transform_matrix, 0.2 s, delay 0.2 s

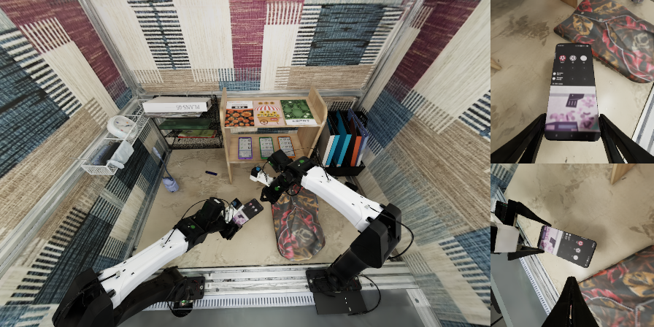R 279 -44 184, -3 50 -86, 75 -56 -35, 0. L 223 80 104, 36 -56 -75, -81 -58 5, 72. Camera -24 37 799, 63 -2 -78, -5 -100 -1
right matrix: 0.659 0.752 -0.027 0.279 0.659 -0.559 0.503 -0.044 0.363 -0.349 -0.864 0.184; gripper: 0.000
left matrix: 0.458 -0.815 0.356 0.223 -0.593 -0.578 -0.561 0.080 0.662 0.046 -0.748 0.104; gripper: 0.072

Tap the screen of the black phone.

right matrix: 0.608 0.792 -0.063 0.271 0.684 -0.482 0.548 -0.023 0.403 -0.376 -0.834 0.188
left matrix: 0.392 -0.824 0.408 0.224 -0.552 -0.566 -0.613 0.062 0.736 0.015 -0.677 0.141; gripper: 0.057
